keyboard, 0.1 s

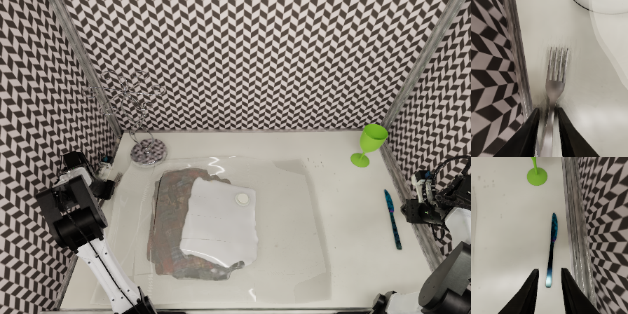R 530 756 403, 4 84 53, 100 -2 -5, 34. L -476 862 537, -6 91 40, 98 13 -15, 26. Camera 878, 0 78 63, 100 0 0

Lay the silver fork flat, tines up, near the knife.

L> a2 s1 e1 z7
